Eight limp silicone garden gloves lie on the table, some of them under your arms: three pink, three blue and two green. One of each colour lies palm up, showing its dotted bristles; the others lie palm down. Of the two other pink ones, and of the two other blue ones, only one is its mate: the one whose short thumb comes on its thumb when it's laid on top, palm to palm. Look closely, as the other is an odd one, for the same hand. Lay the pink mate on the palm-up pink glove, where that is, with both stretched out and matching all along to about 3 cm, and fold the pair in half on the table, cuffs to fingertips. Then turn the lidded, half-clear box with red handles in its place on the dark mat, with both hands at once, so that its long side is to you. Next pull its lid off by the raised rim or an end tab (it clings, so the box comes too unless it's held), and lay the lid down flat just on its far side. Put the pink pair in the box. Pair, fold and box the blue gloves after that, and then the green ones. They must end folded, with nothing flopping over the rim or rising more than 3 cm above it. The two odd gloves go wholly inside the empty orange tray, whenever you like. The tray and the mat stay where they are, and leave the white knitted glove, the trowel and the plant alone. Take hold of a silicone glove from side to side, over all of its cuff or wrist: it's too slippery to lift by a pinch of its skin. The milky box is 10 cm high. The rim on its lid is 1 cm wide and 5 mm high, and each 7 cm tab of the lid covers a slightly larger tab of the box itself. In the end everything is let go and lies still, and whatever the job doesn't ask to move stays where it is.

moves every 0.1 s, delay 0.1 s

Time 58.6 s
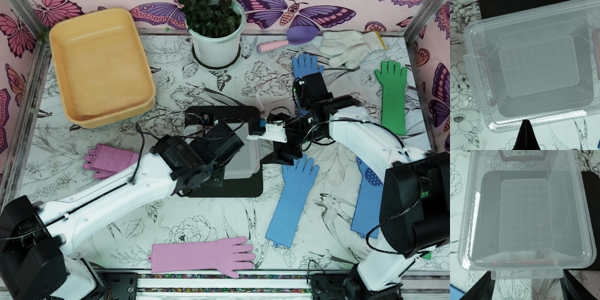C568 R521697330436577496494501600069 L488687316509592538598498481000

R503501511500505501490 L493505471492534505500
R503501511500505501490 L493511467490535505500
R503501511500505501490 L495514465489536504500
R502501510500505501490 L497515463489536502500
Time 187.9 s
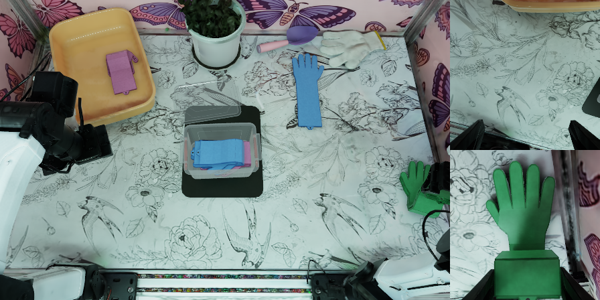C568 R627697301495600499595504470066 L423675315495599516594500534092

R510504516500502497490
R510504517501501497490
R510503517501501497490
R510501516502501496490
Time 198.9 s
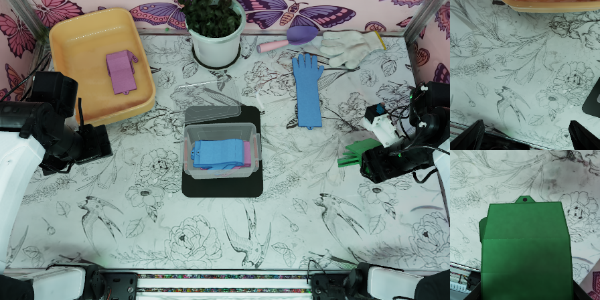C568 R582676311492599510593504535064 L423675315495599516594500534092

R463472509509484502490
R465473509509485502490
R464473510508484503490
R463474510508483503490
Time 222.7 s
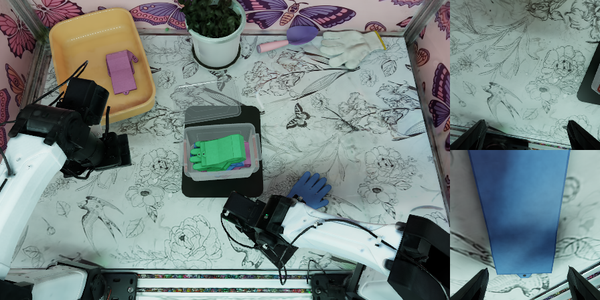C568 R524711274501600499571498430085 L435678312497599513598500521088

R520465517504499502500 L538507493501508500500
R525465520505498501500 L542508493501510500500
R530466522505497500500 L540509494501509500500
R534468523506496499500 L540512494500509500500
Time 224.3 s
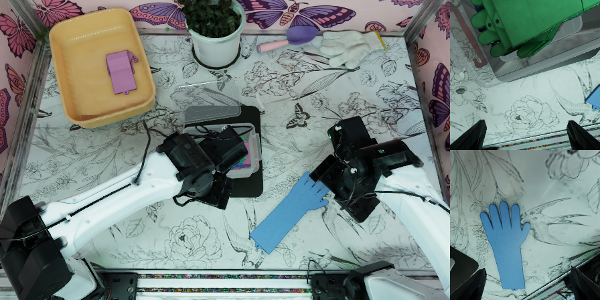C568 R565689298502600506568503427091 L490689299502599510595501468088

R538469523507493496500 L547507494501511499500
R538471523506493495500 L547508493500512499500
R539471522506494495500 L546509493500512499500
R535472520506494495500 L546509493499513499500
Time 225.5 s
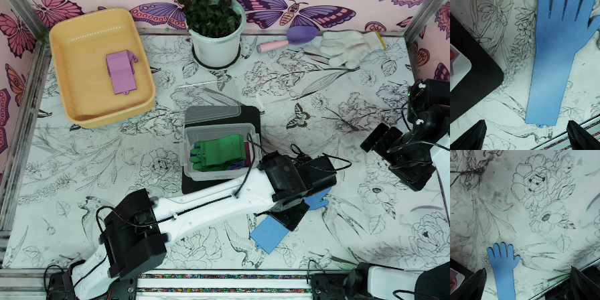C568 R588679311505599511572504430091 L529696293508599509578500438088

R504484504505499498500 L513507494498506502500
R505484505505499498500 L511507494498505503500
R505484505505499498500 L509507494498505503500
R504487504504499498500 L507507494498504502500
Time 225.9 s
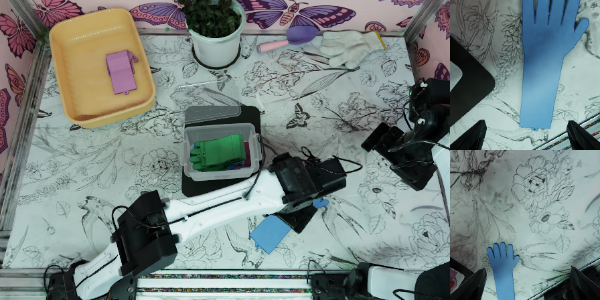C568 R589678312505599512572505431091 L532696292508599509576500435088

R502492501503500498500 L506507493498504502500
R501495499 L507507494498504502500
R501496499 L509507495498504502500
R501497499 L506507495498503502500
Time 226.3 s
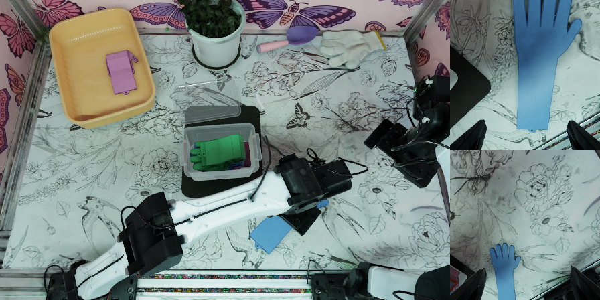C568 R590676313506599514573506431091 L535697292508599508574500433088

L502507495498502502500
L500506495498502502500
L500505496
L501505496
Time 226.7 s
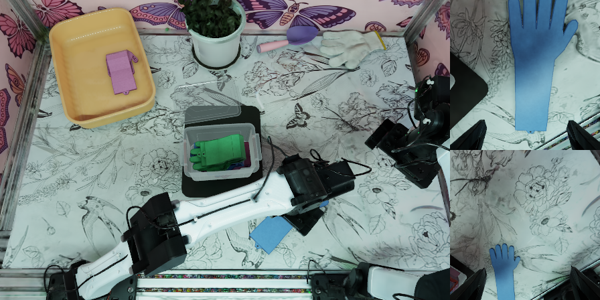C568 R590675312507599515573505431091 L535697291507599508573500432088

L501505496
L501505497
L501504498
L501502499
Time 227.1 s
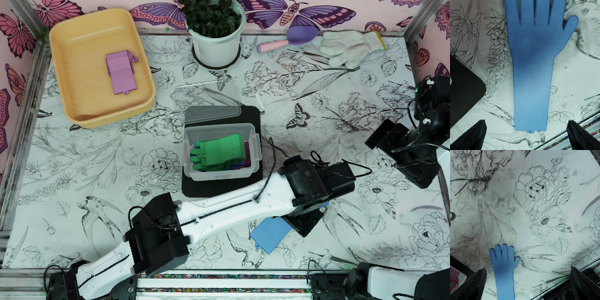C568 R590675312507599515573505431091 L535698291506600506573500431088

hold
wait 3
L502508500
L504515499499500501500
L507527499498500502500
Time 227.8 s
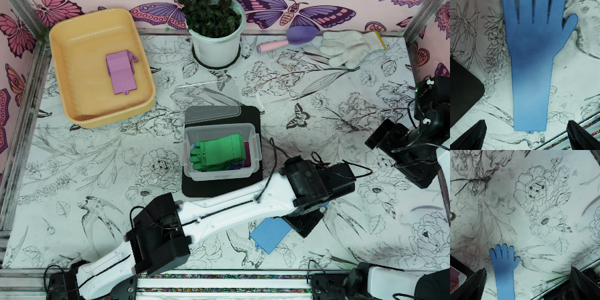C568 R590675312507599515572505431091 L536699290506600506572500431088

L508533499497500503500
L509530499497500502500
L508523500
L507515501499500499500
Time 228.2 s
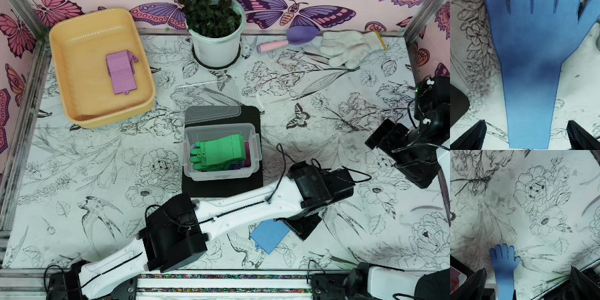C568 R590675312507599515572505431091 L537710290500600502572501431088

L506512501
L504513501
L503513501499500499500
L501513501
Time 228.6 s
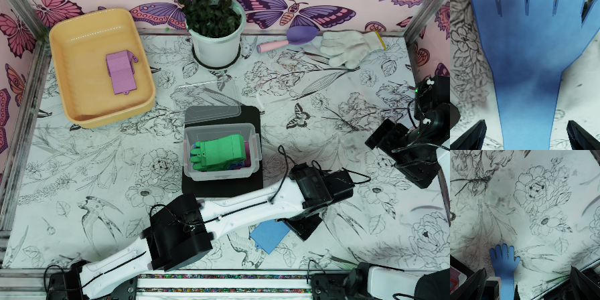C568 R590675312507599515572505431091 L538712290501600502572500431088

L500514500498500501500
L498517500
L498515501
L499509502
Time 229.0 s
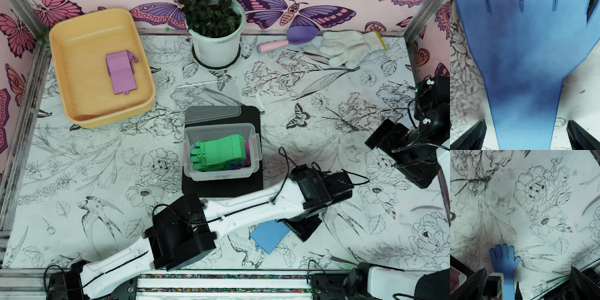C568 R590675312507599515572505431091 L538715289501600500572500430088

L499506502
L499506502
L500506501
L499506501
L498506500
L498506500
L498506499
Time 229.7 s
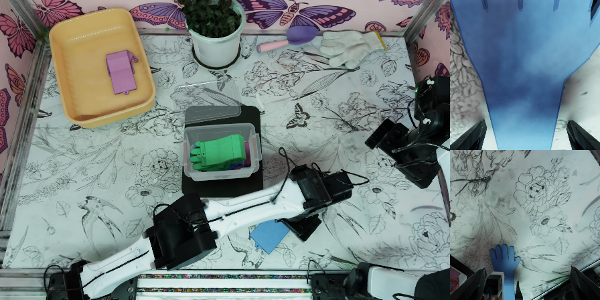C568 R590675312507599515572505431091 L538715289501600500572500430087

L498506499
L498506499
L498506500
L498506500
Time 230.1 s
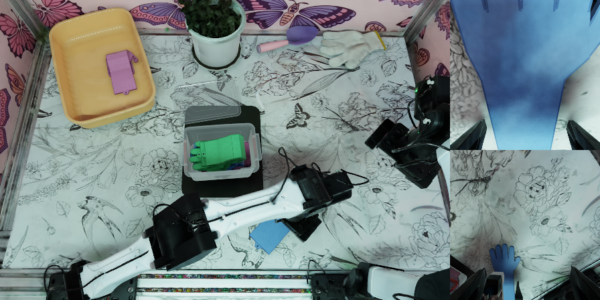C568 R590675312507599515572505431091 L538715289501600500572500430087

L498506500
L498504499
L498502499
L498502499500500501464
L498502500500500501463
L498502500500500501481
L498502501500500502489
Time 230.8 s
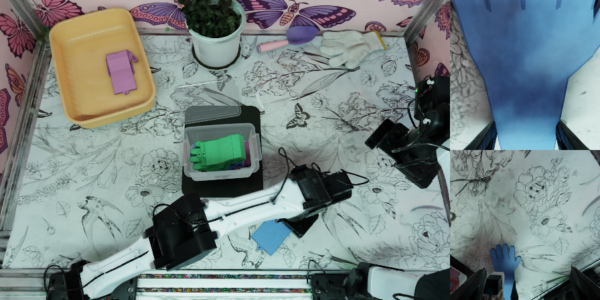C568 R590675312507599515572505431091 L538715289501600500572499430063

L498502500500500502489
L498502500500500501489
L499496501501500500490
L499491501502500499490
L499476501504500497490
L499461502506500495490
L499439503510499492490
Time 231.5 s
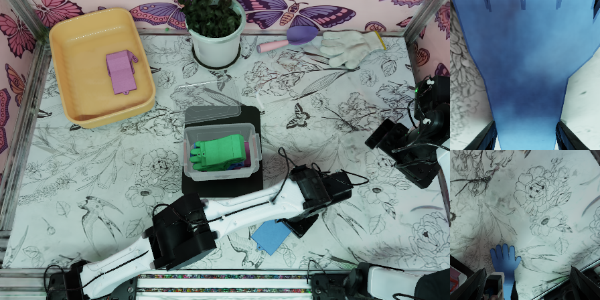C568 R590675312507599515572505431091 L538715289501600500572500430063

L501417504513499488490
L501424503511499488490
L498420504511498487490
L493422505512496488490
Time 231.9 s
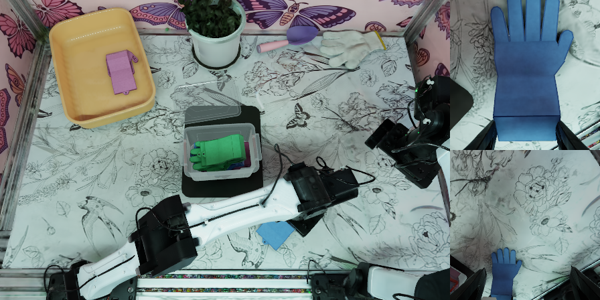C568 R590675312507599515572505431091 L540700290510599508571499429063

L487419508512494487490
L484411509513491484490
L486429507510493487490
L482429511510490486490
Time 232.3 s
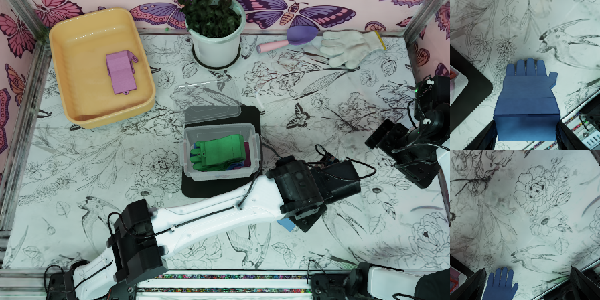C568 R590675312507599515572505431091 L537679291522596519573496432063

L478430515509488485490
L473424518510485483490
L478434515508488485490
L476430518509486484490
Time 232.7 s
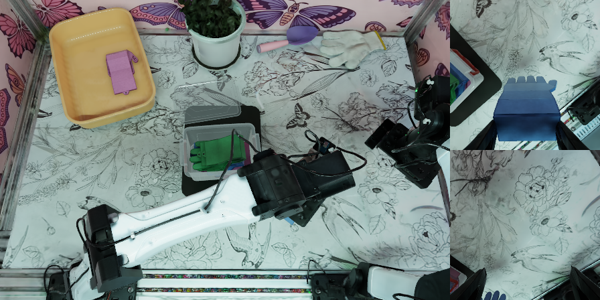C568 R590675312507599515572505431091 L533663294531591527578492438063

L470438522508485486490
L462438527508483488490
L455443531508484490490
L451451532507485494490
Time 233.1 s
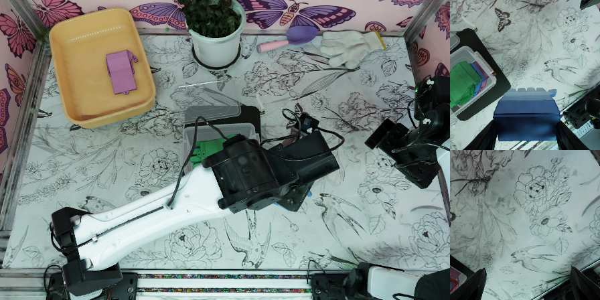C568 R590675312507599515572505431091 L527655299533588533584489446063

L453460528505487496490
L454470526504488499490
L454474525503489500490
L452473525503489500490
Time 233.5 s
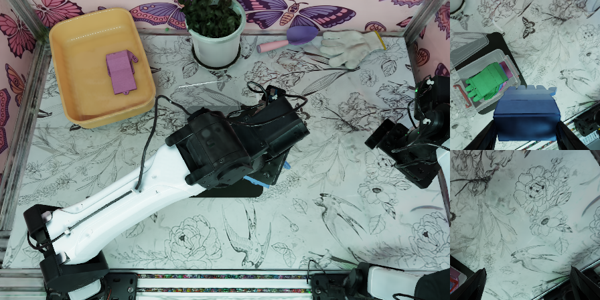C568 R590675312507599515572505431091 L515650309527589537590490457063

L462471517504492498490
L462470516505493498490
L461470517505493498490
L455471522505492499490
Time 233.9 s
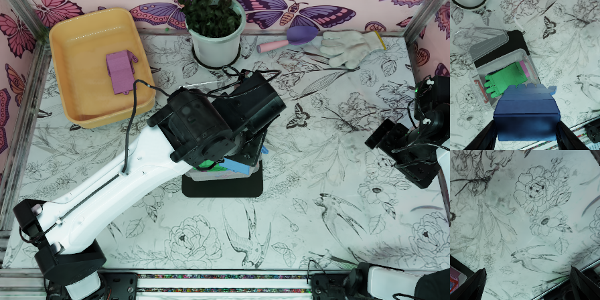C568 R590675312507599515572505431091 L504650316519591538594494466063

L463472517505493498490
L464472515505494498490
L463472515506494497490
L458472519506493497490
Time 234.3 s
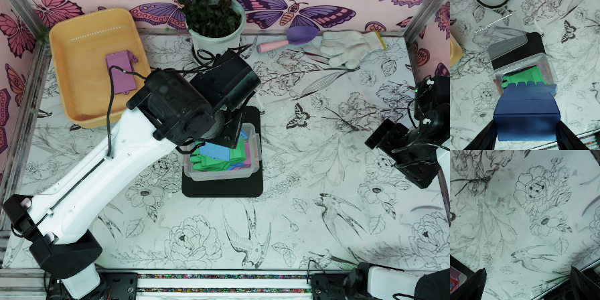C568 R590675312507599515572505431091 L495650323514592538596497473063

L464472515506494496490
L465475513506494497490
L465478513506495497490
L460479517506494497490
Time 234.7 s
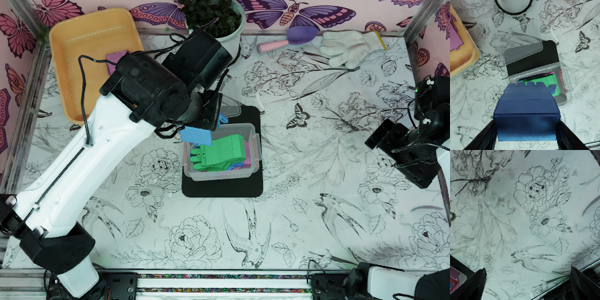C568 R590675312507599515572505431091 L484648330510591540598497481063

L467479514506494496490
L469478515508495495490
L470478516509495495490
L465478520509494495490
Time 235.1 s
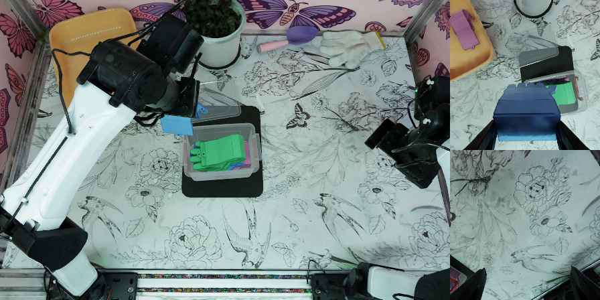C568 R590675312507599515572505431091 L474649336506591540599499488063

L471476517510494495490
L472476517510495495490
L471477518510495495490
L466476522511494495490
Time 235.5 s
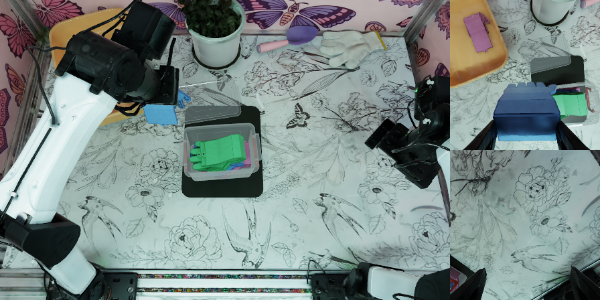C568 R590675312507599515572505431091 L464649342504590543600498495063

L471477517510494496490
L473479517510495496490
L472480519510495496490
L467482523510494497490
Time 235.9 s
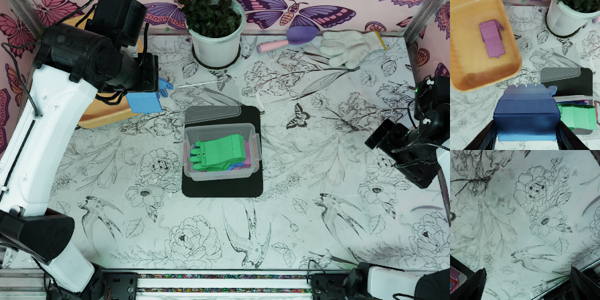C568 R590675312507599515572505431091 L454648348502589546600497502063

L472483519509494497490
L474486520509495498490
L474490523509495498490
L469492528509494498490
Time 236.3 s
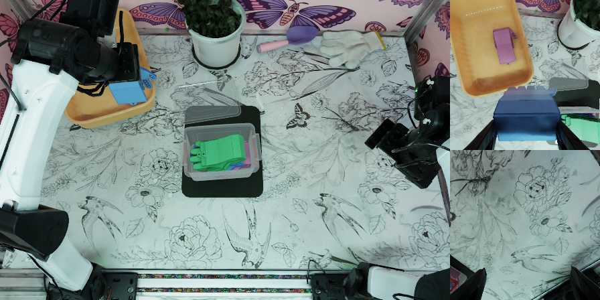C568 R590675312507599515572505431091 L445648354499587549599496509063

L473492523508494498490
L474492524509494499490
L474491525510495499490
L468491529510493499490
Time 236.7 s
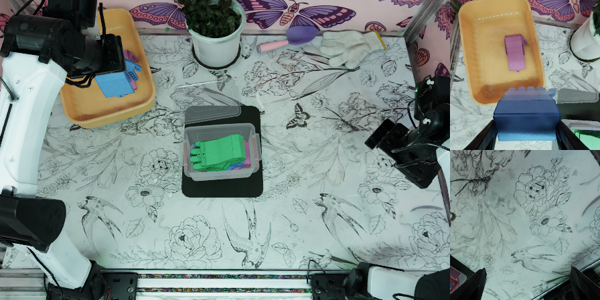C568 R590675312507599515572505431091 L435650361496586551598495517063

L472492523509494499490
L473492524509494499490
L473487526510494499490
L466488530511493499490
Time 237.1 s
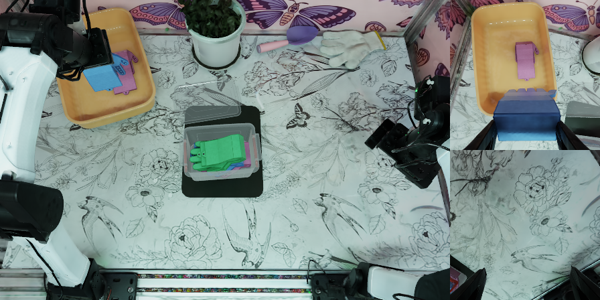C568 R590675312507599515572505431091 L426653366492586551597495523063

L472485525510494500490
L474489524509495500490
L476490525509496500490
L477491526509496500490
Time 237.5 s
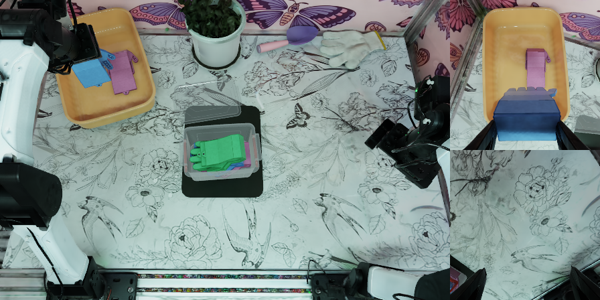C568 R590675312507599515572505431091 L418658372489585551595495530063

L478502524506496499490
L483510521503497499490
L488508518503499499490
L492512517502500498490
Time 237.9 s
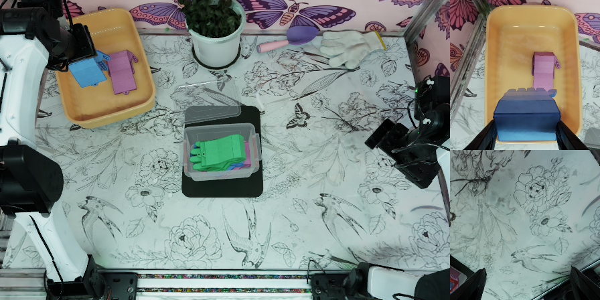C568 R590675312507599515572505431091 L412667377487587547594495534063

L493514517502500498490
L493514517502500498490
L493518519502500499490
L492520522503500499490
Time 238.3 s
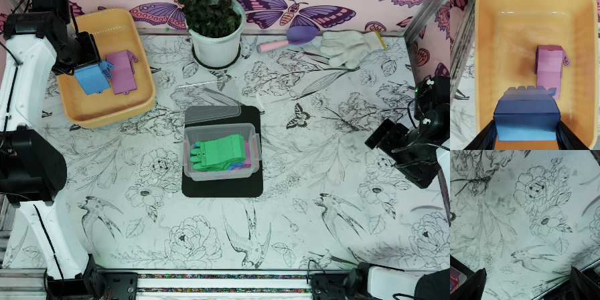C568 R590675312507599515572505431091 L410680380490591539594496534063

L492513522505500499490
L490513526507500500490
L489513529508499501490
L489508527509499501490
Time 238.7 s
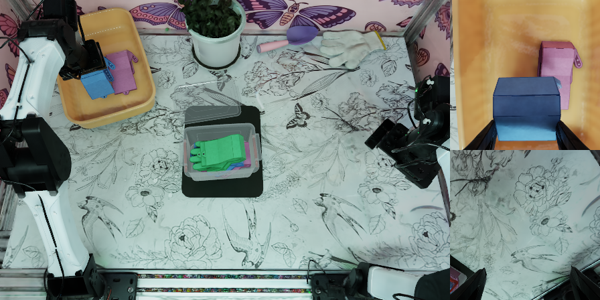C568 R590675312507599515572505431091 L409691384490592538594496534063

L488509529510499501490
L488507529510499501490
L488507529510499502490
L490501523509500501490
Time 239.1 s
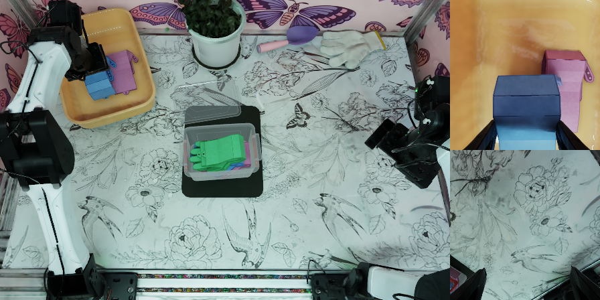C568 R590675312507599515572505431091 L407699389490591540594496534063

L491496521509500501490
L490491521510499501490
L490492521509499501490
L491495519508499501490
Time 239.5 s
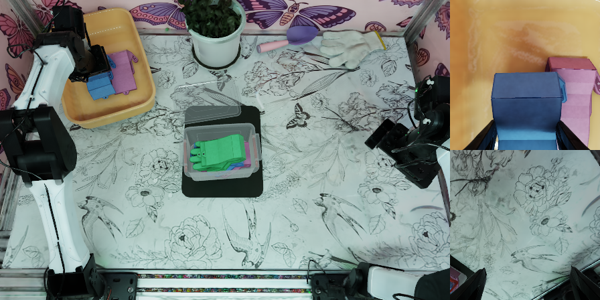C568 R590675312507599515572505431091 L406704393489590542594495534063

L492493517507499501490
L493488516507500501490
L492486516508500501490
L492486517508499501490
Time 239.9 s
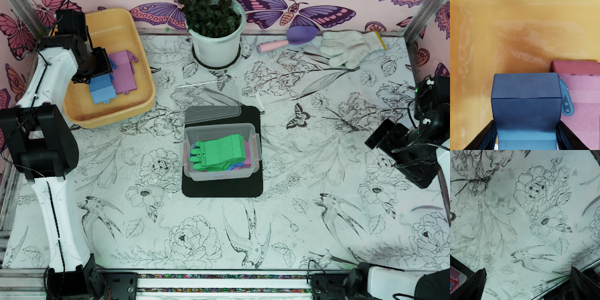C568 R590675312507599515572505431091 L406708395489590542594496534063

L492488517508499501490
L492488515507499501490
L493486513507499501490
L493482512507499501490
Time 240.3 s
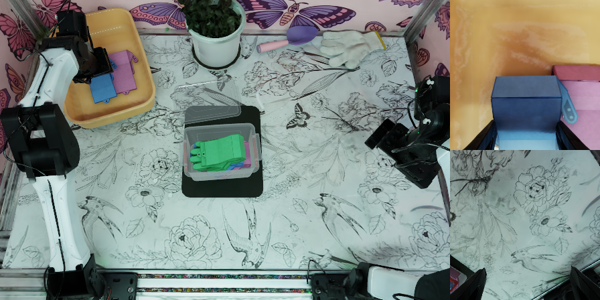C568 R590675312507599515572505431091 L405710396489590543594495534063

L493482512507499501525
L493482512507499501525
L493482511507499501516
L494484510506499501500
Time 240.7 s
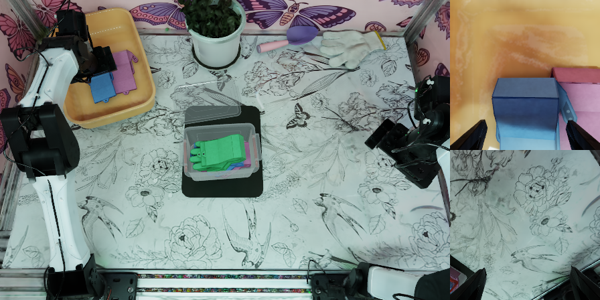C568 R590675312507599515572505431091 L405709397489589544594495534086

L495487507504500501500
L498489504503500501500
L500493502
L501497499
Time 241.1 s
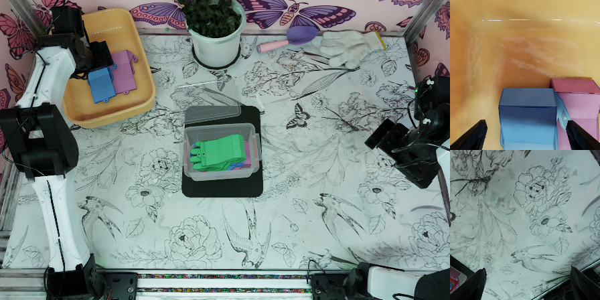C568 R590675312507599515572505431091 L404706399488587548594494534086

L501498498
L501498498
L501498498
L501498498
L501498498
L500498499
L500496499
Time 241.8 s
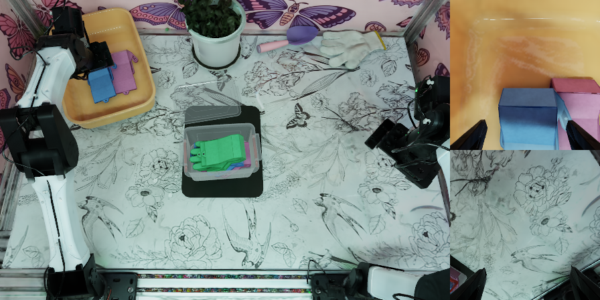C568 R590675312507599515572505431091 L404707399488587548594494534086

L500495500
L500496500
L501496500
L501498500
hold
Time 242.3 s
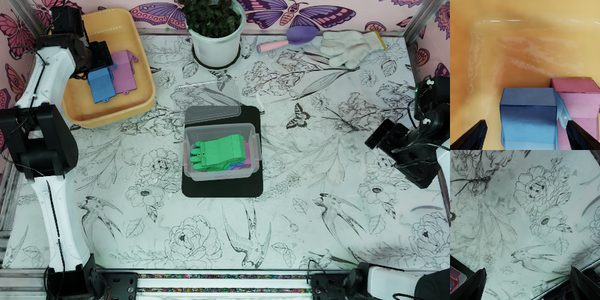C568 R590675312507599515572505431091 L403706399488587548594495534086

hold
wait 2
L501497497
L502493494
L504484488499500501500
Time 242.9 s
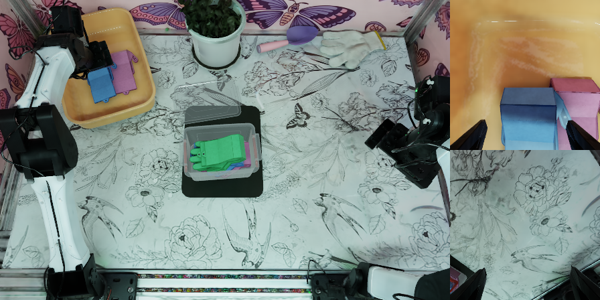C568 R590675312507599515572505431091 L403705398488587548594495534086

L505474484499500503500
L507468474498500503500
L511467466497500503500
L513476459495500501500
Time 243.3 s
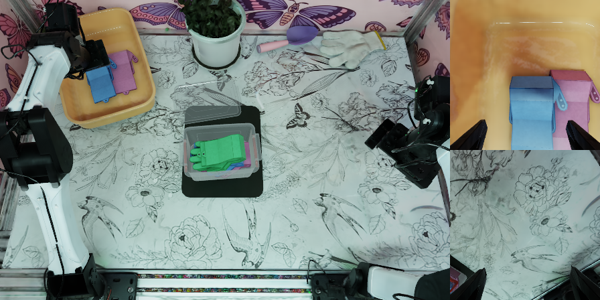C568 R590675312507599515572505431091 L404696391485587548594497534086

L513483457494500500500
L511493461493500499500
L510498460492499499500
L511499459492499498500
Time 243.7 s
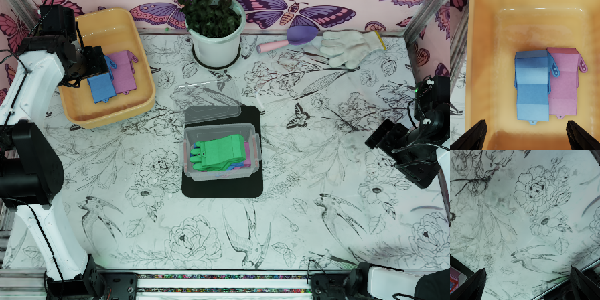C568 R590675312507599515572505431091 L407689380485588545594499533086

L512499455492499498500
L512496455492499497500
L512494455492499497500
L512495455492498497500
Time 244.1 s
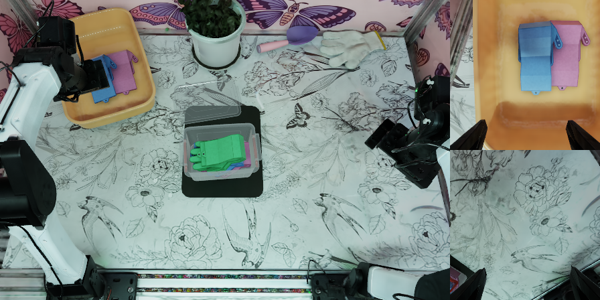C568 R590675312507599515572505431091 L410686367486591540594500533086

L514498453491499496506
L514499452491499496506
L514499452491499496500
L514498452490499496500
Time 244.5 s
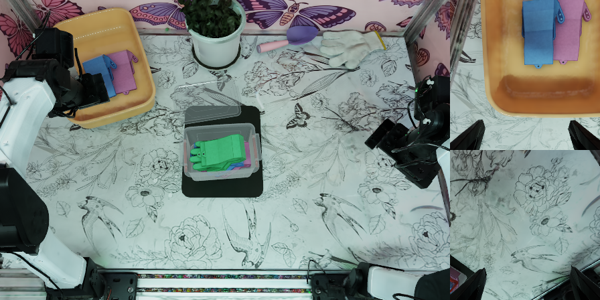C568 R590675312507599515572505431091 L413682351487593535594500534091

L515498452490499496500
L515499452490499495500
L516500449489499495500
L515500449489499495500
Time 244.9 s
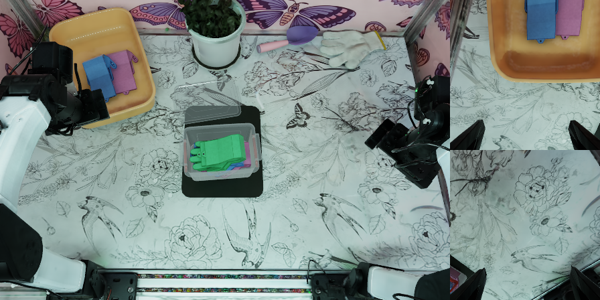C568 R590675312507599515572505431091 L416679340489594531594500534091

L515500452489499495500
L512503463490499496500
L511504468490499496500
L510506471490499496500
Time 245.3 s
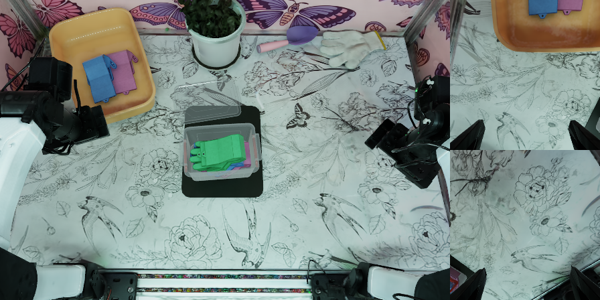C568 R590675312507599515572505431091 L419676327490596527594500534091

L510506472490499496500
L509504474492499496500
L508504478492499497500
L507505481493499497500
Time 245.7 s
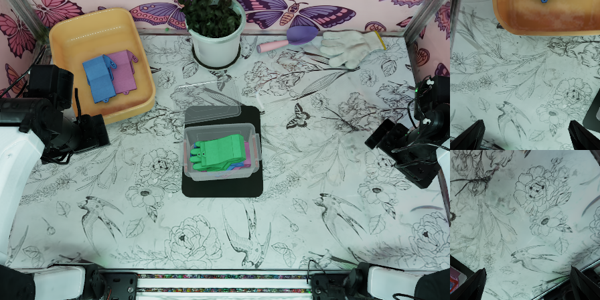C568 R590675312507599515572505431091 L421675322492597524594500534091

L507506483493499497500
L507506483493499497500
L507505484493499497500
L507505484493499497500
